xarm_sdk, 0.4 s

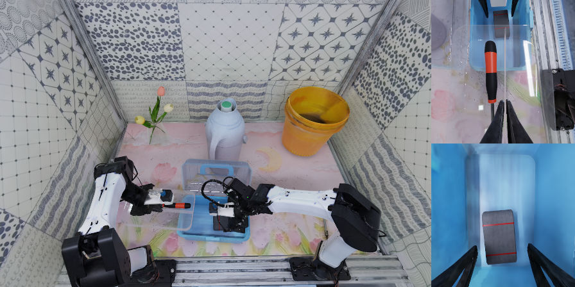R 167 8 52, 3 38 -92, 100 -5 1, 73. L 174 265 143, -3 -49 -87, -100 9 -2, 2. Camera -133 69 885, 63 -1 -77, -1 -100 0
right.set_servo_cartesian([167.5, 7.8, 51.7, 179.1, -22.5, 87.4])
right.set_gripper_position(716)
left.set_servo_cartesian([174.0, 265.0, 143.2, -178.9, -29.4, -95.7])
left.set_gripper_position(19)

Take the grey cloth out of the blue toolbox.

right.set_servo_cartesian([166.0, 3.1, 30.7, 179.1, -21.6, 87.9])
right.set_gripper_position(731)
left.set_servo_cartesian([173.7, 264.9, 142.8, -179.1, -29.4, -95.6])
left.set_gripper_position(0)
